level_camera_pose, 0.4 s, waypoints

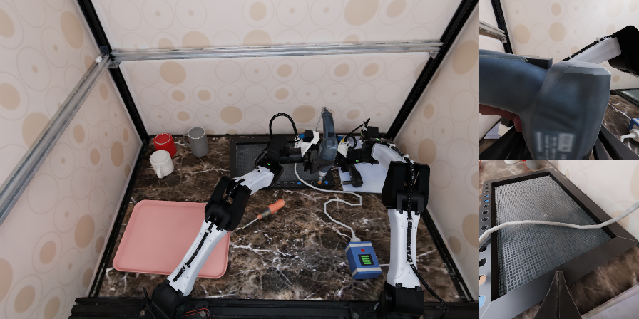R 343 844 706, -74 59 33, 42 1 91, 0. L 288 682 602, 99 -13 -5, -4 6 -100, 76. Camera 877, -2 76 65, 100 3 0
R586711426426559533542501591000 L572670401599487495496506400076

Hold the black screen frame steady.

R586714426428562532543502590000 L572669400599485496497507400036
